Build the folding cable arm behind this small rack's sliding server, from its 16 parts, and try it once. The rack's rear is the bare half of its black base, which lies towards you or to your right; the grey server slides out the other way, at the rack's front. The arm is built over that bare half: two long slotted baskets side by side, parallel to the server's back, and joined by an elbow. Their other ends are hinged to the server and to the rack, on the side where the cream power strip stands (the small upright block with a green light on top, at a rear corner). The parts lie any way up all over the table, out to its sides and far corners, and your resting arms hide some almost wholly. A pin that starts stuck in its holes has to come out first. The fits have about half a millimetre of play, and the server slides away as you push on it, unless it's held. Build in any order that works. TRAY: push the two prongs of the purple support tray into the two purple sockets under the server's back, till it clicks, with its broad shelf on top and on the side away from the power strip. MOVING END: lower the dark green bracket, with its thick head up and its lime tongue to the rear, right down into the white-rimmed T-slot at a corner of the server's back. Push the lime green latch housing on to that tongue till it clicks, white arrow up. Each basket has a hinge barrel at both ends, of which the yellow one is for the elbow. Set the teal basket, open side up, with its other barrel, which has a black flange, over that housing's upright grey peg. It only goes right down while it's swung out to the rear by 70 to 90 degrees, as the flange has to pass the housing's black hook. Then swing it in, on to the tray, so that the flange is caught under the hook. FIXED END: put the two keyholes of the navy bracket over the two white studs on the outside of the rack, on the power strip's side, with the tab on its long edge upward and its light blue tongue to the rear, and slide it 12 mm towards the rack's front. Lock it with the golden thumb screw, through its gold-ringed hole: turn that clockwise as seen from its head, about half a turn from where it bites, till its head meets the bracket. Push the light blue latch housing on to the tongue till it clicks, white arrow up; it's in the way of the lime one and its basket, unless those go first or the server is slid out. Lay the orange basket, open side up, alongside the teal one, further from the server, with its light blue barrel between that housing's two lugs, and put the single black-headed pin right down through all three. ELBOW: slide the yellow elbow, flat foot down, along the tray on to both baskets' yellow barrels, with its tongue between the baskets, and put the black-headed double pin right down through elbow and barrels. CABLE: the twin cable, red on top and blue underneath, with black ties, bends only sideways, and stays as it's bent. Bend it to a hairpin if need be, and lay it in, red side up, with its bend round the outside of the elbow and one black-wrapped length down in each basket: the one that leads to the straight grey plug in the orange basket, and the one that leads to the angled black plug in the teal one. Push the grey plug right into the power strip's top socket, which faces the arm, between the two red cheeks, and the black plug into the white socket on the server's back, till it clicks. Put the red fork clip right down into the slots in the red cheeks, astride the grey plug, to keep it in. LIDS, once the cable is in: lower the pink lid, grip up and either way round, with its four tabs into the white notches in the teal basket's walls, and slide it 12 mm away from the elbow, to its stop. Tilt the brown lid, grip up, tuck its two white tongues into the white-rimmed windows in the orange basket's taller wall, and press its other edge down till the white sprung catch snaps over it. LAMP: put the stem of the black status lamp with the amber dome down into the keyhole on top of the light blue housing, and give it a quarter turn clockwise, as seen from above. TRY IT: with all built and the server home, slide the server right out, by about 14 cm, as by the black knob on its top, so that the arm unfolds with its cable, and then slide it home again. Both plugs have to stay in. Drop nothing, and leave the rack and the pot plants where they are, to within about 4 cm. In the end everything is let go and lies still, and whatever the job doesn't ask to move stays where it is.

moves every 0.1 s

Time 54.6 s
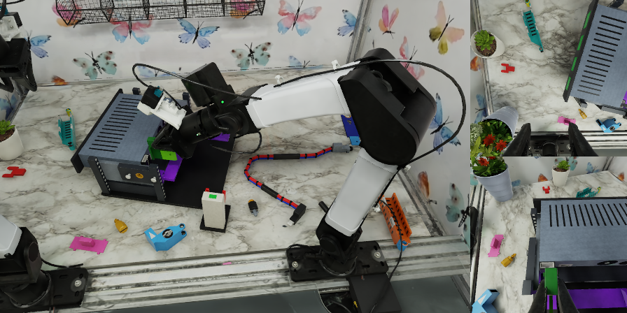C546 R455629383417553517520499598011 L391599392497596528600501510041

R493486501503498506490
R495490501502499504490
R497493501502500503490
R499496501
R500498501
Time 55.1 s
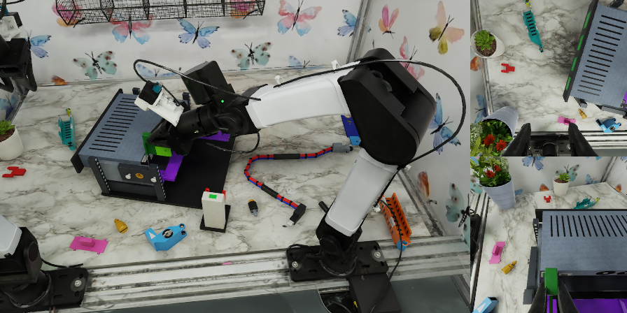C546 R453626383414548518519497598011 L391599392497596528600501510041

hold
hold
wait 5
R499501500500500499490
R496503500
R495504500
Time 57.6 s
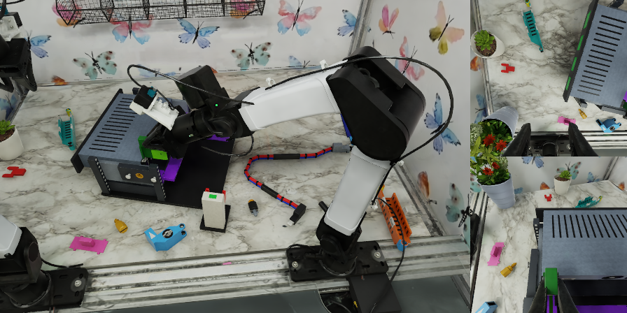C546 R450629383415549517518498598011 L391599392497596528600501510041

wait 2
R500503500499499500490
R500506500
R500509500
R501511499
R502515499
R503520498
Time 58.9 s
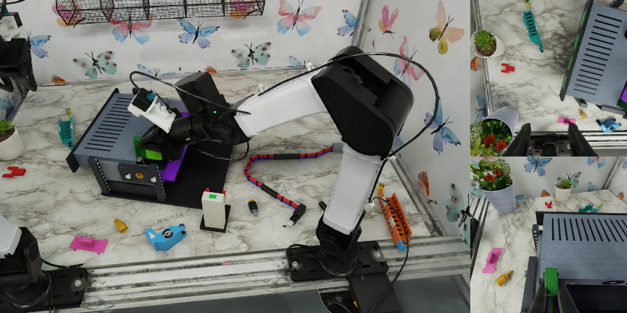C546 R447630384411543517517496599011 L391599392497596528600501510041

R513537495495501491490
R514540495494501490490
R515542494493501489490
R516544494493501488490
R516544493493501487490
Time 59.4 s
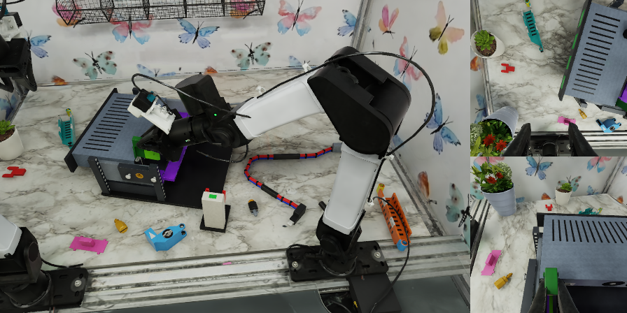C546 R446630384410540517516495599011 L391599392497596528600501510041

R517544493492501487490
R517544493492502486490
R518544493492502486490
R518544493492502486490
R518544493492502486490
R517542494492502486490
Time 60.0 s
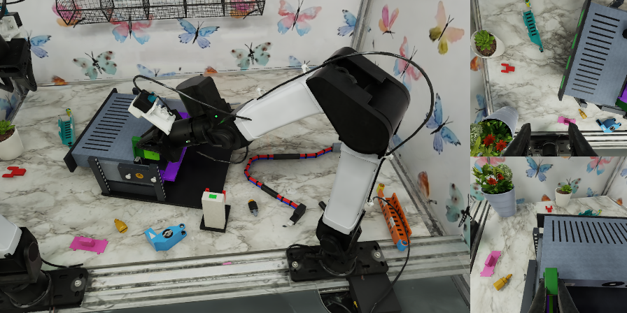C546 R446630384409539517516494599011 L391599392497596528600501510041

R516541494492502486490
R516541494492502486490
R516541493492502486490
R516541494492502486490
R516541494492502486490
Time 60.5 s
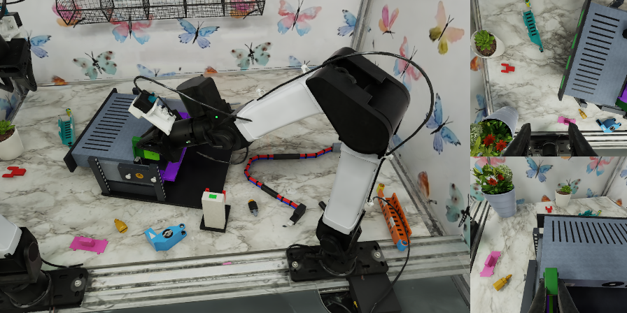C546 R446630384409538517516494599011 L391599392497596528600501510041

R516541494492502485490
R516541494492502485490
R516541494492502485490
R517541494492502485490
R516541494492502485490
R500500500500500500490
hold
R501503500
R501503500
R501502500
R501500500
R500495499495501492490
R499489498491502485490
R500490498492501486490
R502492497494501491490
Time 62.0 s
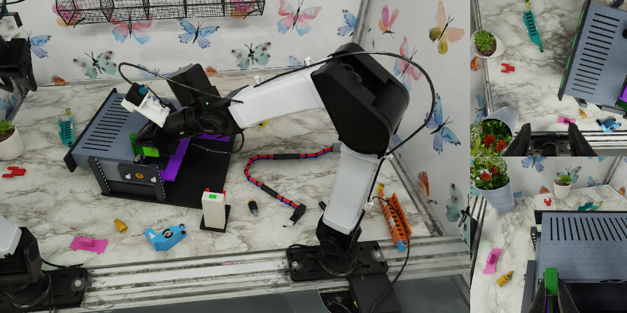C546 R446629384414549517518498598011 L391599392497596528600501510041

R503497496497500496490
R501494496
R500491497
R500491497
R500491497
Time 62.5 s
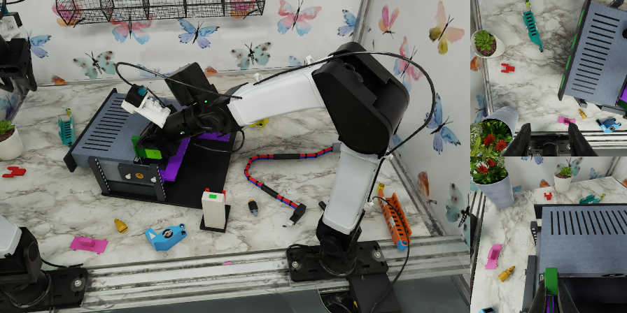C546 R446630384416552516518499598011 L391599392497596528600501510041

R499491497
R499491498
R499492499
R498492500
R498492501501499503490
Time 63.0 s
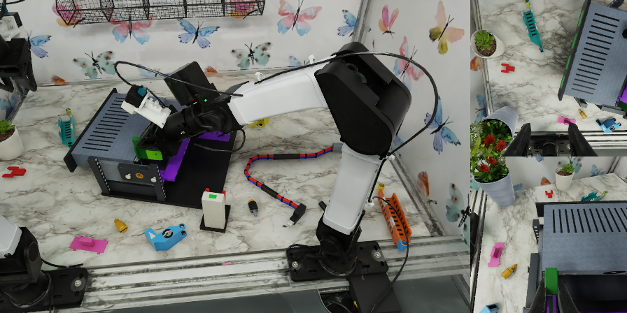C546 R447630383417553515518500598011 L391599392497596528600501510041

R497492501501499503490
R497492501502499503490
R497495501501499503490
R497498500501499502490
R497500500501498502490
R497500500
R497500500
R497501501
R498501501
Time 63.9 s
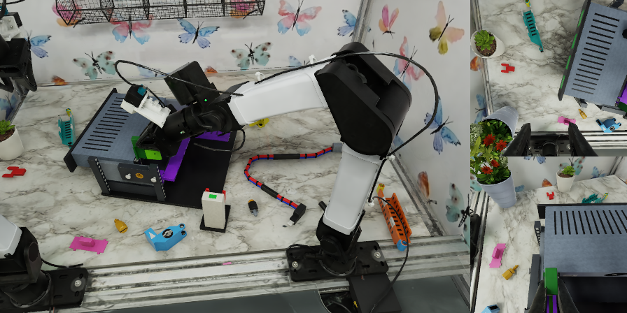C546 R446629383416552514517501599011 L391599392497596528600501510041

R498502501
R499504501
R500505501
R501506500
R501507500
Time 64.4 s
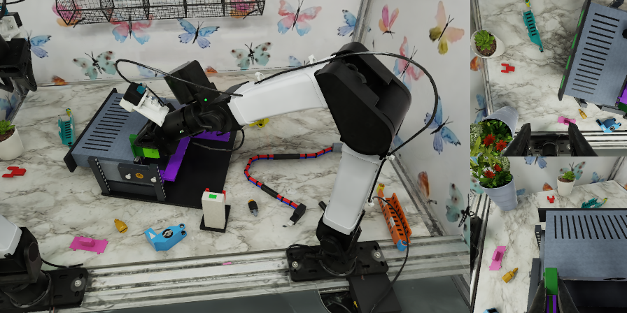C546 R446628383415550514516500599011 L391599392497596528600501510041

R501507500
R502506500
R502504500
R501502499
hold
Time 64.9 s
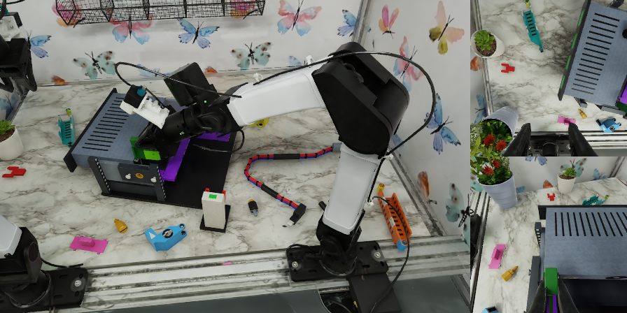C546 R446630383415552514516500599011 L391599392497596528600501510041

hold
hold
R501501501
R501501502
hold
hold
hold
hold
R501500501501500500490
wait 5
R500499501500501501490
hold
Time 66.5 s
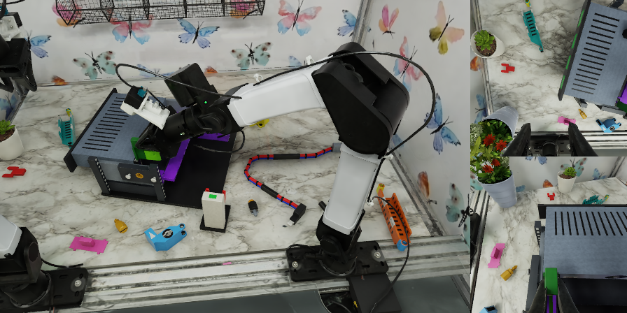C546 R446630383415551514516499599011 L391599392497596528600501510041

R500502501
R500504501
R500506501
R500507501
R500507501
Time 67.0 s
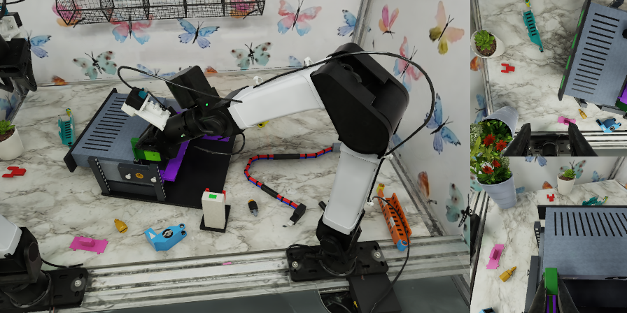C546 R446631383415550514516499599011 L391599392497596528600501510041

R501507500
R501505500
R501505500
R501504500
R501504500
R501504500
R501504500
R501504500
R501504500
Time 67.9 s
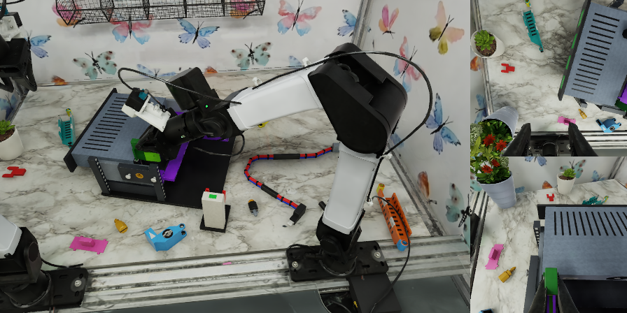C546 R446631383415550514516499599011 L391599392497596528600501510041

R501503500
R501503500
R501502500
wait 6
R501507500
R501512500
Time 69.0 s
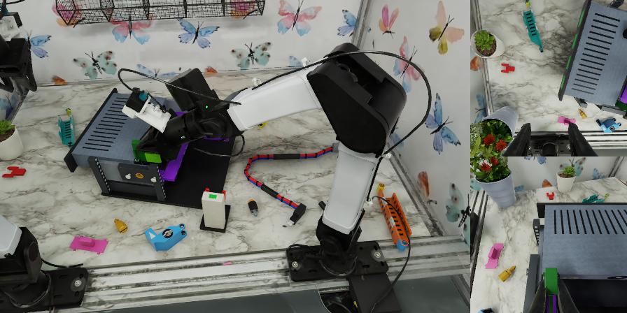C546 R446633383415551514517499599011 L391599392497596528600501510041

R501517500
R500516500
R499511500
R499511500
R499512499500500499490
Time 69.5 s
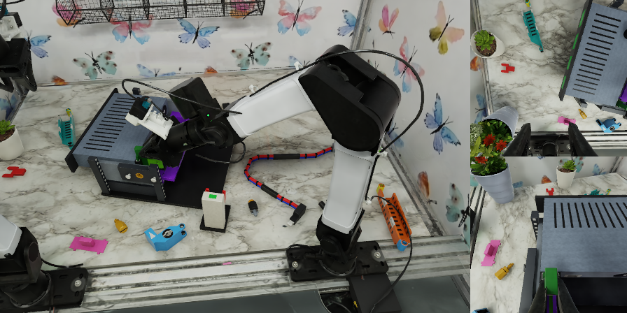C546 R446637383415551515517499599011 L391599392497596528600501510041

R500513499
R500511499
R501512499
R501514498499500498490
R502515498498500497490
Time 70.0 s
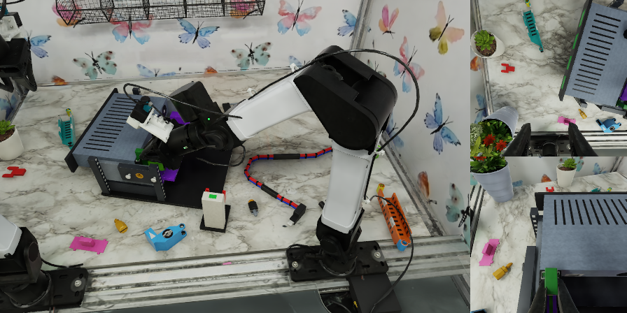C546 R446639383415550515517499599011 L391599392497596528600501510041

R502513498498500497490
R502512498498500497490
R502511498499500497490
R502511498499500497490
R502511498499500497490
R502511498499500497490
R502511498499500497490
R503510498498500497490
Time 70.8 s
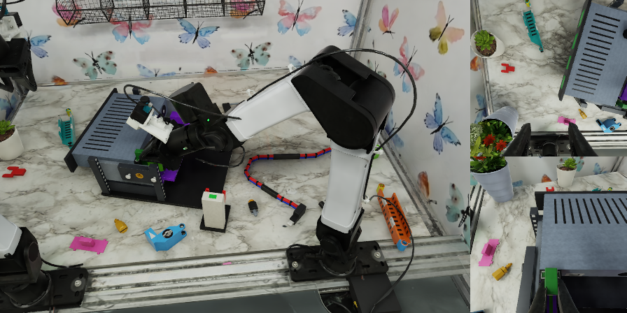C546 R446640383415550515517500599011 L391599392497596528600501510041

R503510498498500497490
R504510498498500497490
R504510498498500497490
R504509498498500497490
R503508498499500497490
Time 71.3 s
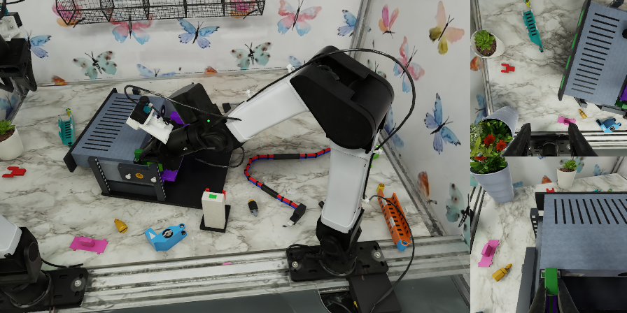C546 R446640383414549515516499599011 L391599392497596528600501510041

R503508498498500497490
R503508498498500497490
R503508499498500497490
R503508498498500497490
R503508498499500497490
R503508498498500497490
R503508498498500497490
R504508499498500497490
R503508498498500497490
R502505499499500498490
R502503499
R502503499499500499514
R502503499499500499509
R501503499499500499507
R496491497501499503500
R496491498
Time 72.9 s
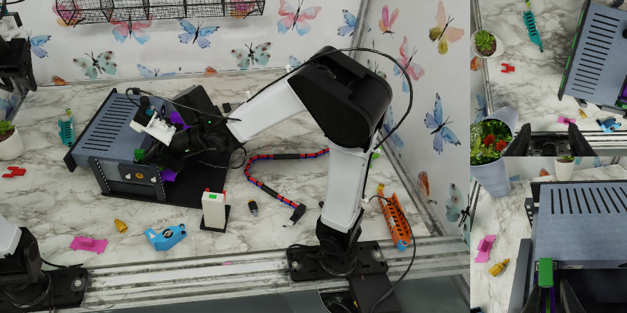C546 R447643384416552515518500598020 L391599392497596528600501510041

R496492498
R497492498
R497492498
R497493498
R497493497
R497493497
R497493497
R497493497
R497493498
R497493498
R497493497
R497493498
R497493498
R497493498
R497493498
R503489496 L511506509500502500500
R510485495 L521513517499504500500
R515482495 L529518524499505500500
R517478495501498503500 L532523529499505500500
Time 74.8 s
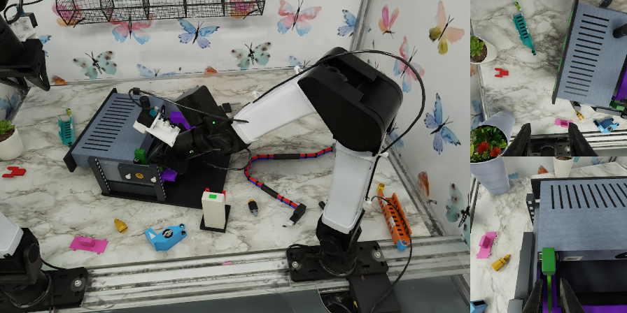C546 R451642383418554517520500598020 L398601396499596527600500504041

R517475497501497504500 L531524531499503500500
R515472497502496505500 L529522530500502500500
R516472505501501505500 L530521530501503500500
R517471515502507506500 L531521531501503500500
R517470524502511506500 L531520530501503500500
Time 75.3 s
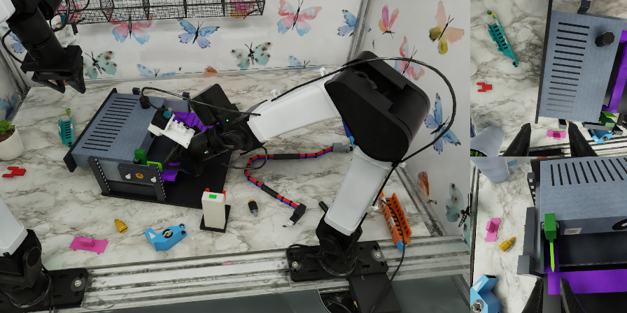C546 R461643380422561516523504597020 L410610405501597525600500498041

R519470529502515506500 L532521531501503500500
R520471530502517506500 L532518532503503500500
R521472529502518506500 L532515532504504500500
R522472529502518506500 L533515533504504500500
R523472530503519506500 L533516533503504500500
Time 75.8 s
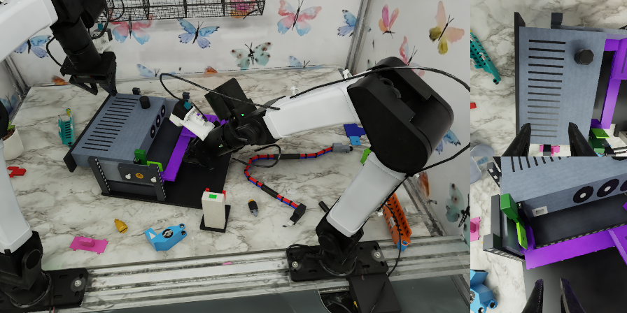C546 R472643386430566527543508590020 L422618415502597525600500491041

R523473530503519506500 L533517532502504500500
R524474528503519505500 L533518531502504500500
R525474527503519505500 L534518530502504500500
R525474526504519505500 L533517529502504500500
R530475526504521505500 L523512521
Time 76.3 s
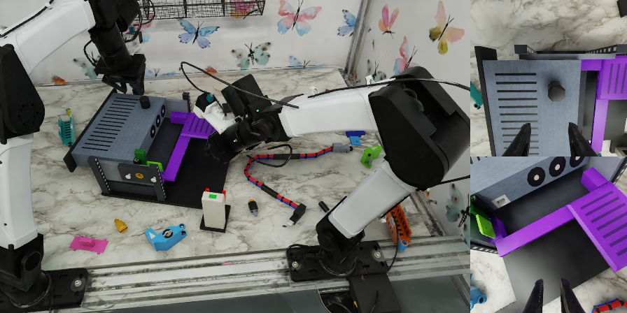C546 R484643391441571539563509577020 L435625426504597525599500484041

R534476527503523505500 L512507512
R526475524504518506500 L504502505
R527476523505519506505 L502500504
R530477521505521505505 L502500504
R525477520506518505500 L502500504
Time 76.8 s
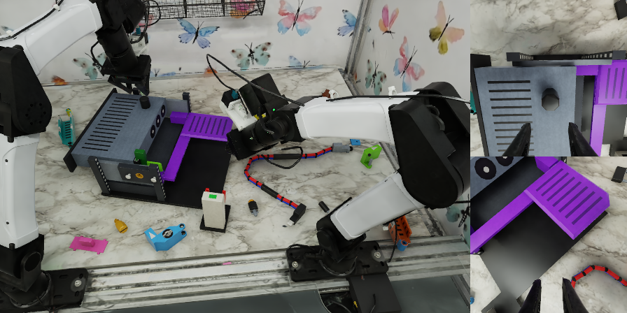C546 R498644394454575548580510560024 L436626428505597526599500484041

R529476519506520505500 L502500503
R532478518506522505500 L502502502
R527478517506518505500 L502504501
R530479517507520504500 L502504501
R533480518507522504500 L501502500
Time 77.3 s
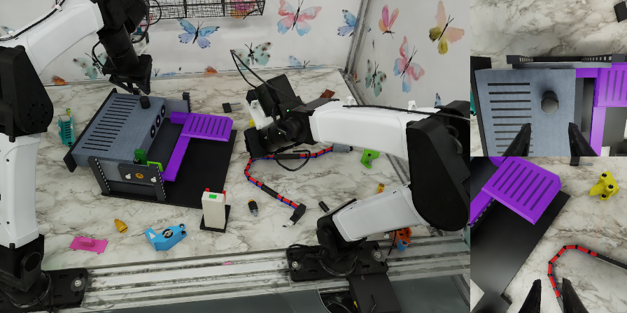C546 R511645395469578554591509540024 L437627428504596526599500484041

R526479517508518504500
R529479519508521504500
R532480520508523504500
R539483522508527503500
R543483524508529502500
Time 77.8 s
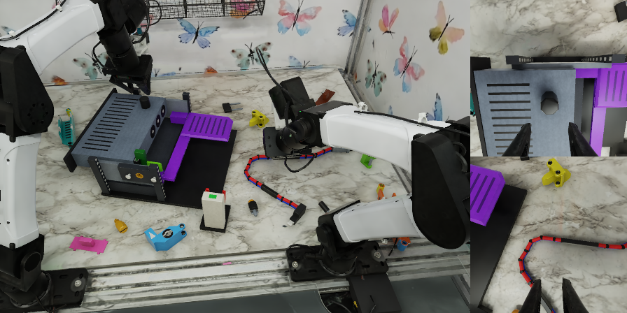C546 R525647396487580558599506513024 L437627428504596526599500484041

R542483526508529502500
R542483528509529501500
R541484530509529501500
R540483532510529500500
R541481535512529500507
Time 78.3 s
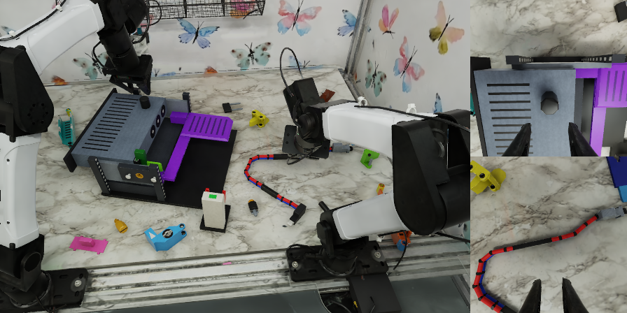C546 R542652398513583554598499478026 L437627428504596526599500484041

R540478538513529500507
R542475539516529499505
R542474540517529499500
R545474537518529497500
R546475535518529496500
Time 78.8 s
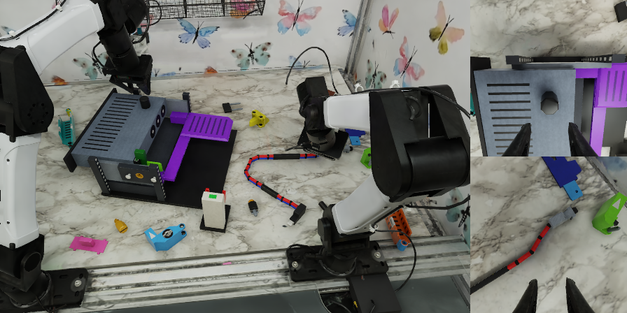C546 R558655402535583544584493447032 L437627428504596526599500484041

R548476532518529495500
R549477530518529495500
R548477527518528494500
R544476526518525494500
R538476525518521494500
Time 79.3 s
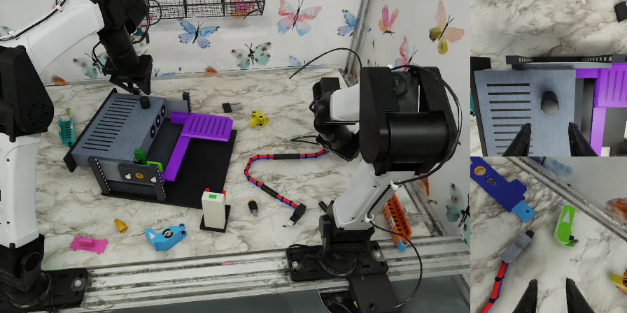C546 R573657402553579531563488423032 L437627428504596526599500484041

R527474526517515495500
R524475525517513495505
R523475524516512495505
R524476522515512495500
R523476522515510495500
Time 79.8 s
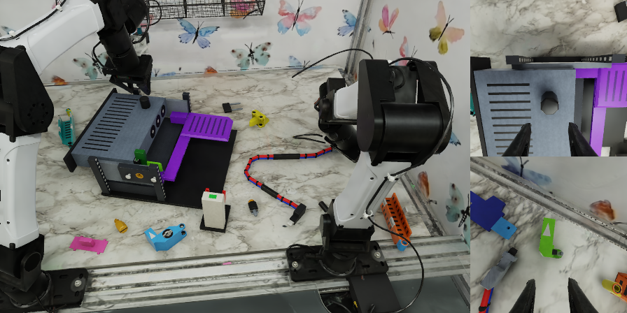C546 R579658402560576525552488415036 L437627428504596526599500484041

R521476523515509495500
R520477523515509495500
R520478522514509495500
R520477522514509495500
R517476523514507496500
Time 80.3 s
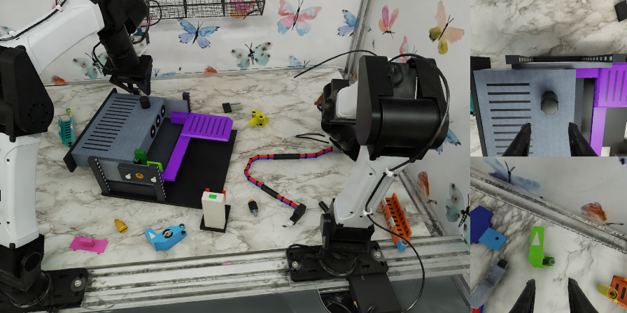C546 R583658401563574522545487412036 L437627428504596526599500484041

R514476524514505496500
R512476524514504496500
R512477523514504497500
R512477523513504497500
R511477523513503497500
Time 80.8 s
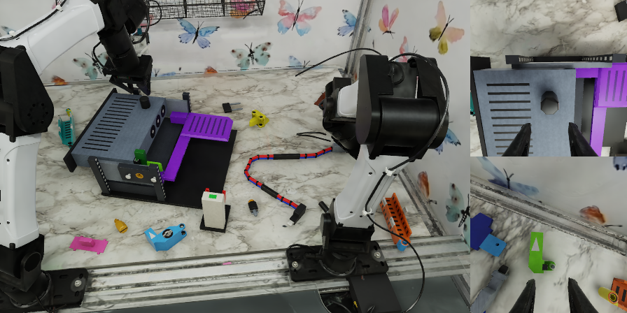C546 R584657403565573523543489410036 L437627428504596526599500484041

R509479521512503497500
R506486514509501498500
R503492507505501499500
R501495503
R500497501
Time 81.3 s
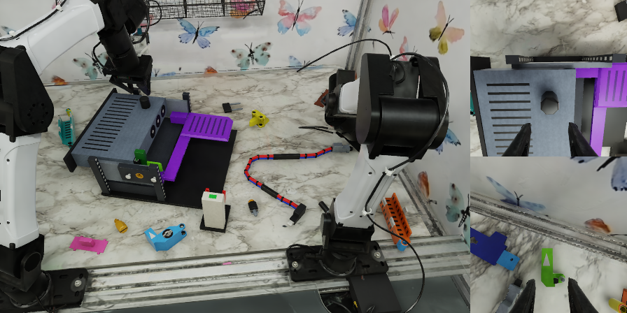C546 R586653407567569527541496409036 L437627428504596526599500484041

R500497501
R500498501
hold
hold
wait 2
R505508504
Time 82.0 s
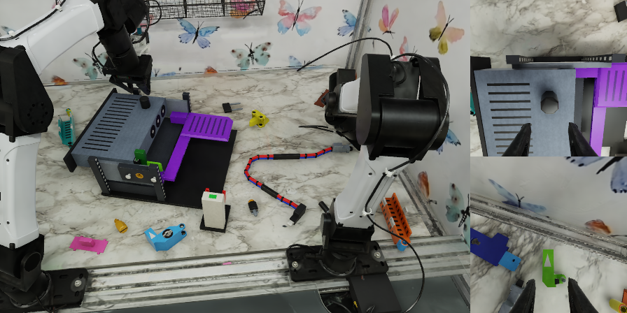C546 R586652408567569528541497409036 L437627428504596526599500484041

R511516508
R510517508
R509521508
R507519508499497501500
R505519507499497502500
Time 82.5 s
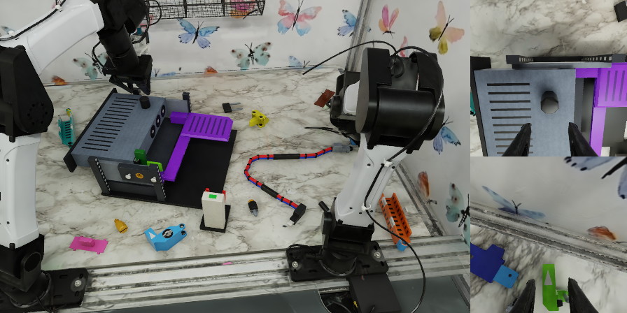C546 R592656410569567527538498408036 L437627428504596526599500484041

R504520505498497502500
R503520504498497502500
R502520503498497502500
R501518502497497503500
R500518501497497503494
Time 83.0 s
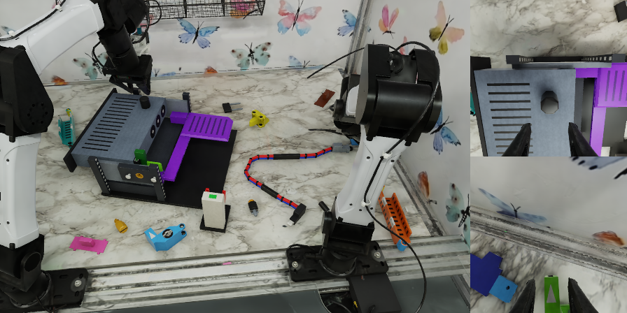C546 R595658412569567528538499408035 L437627428504596526599500484041

R500518500497497503494
R501519501497497503500
R500517501497497502500
R498515500497497502500
R496513499497497502500
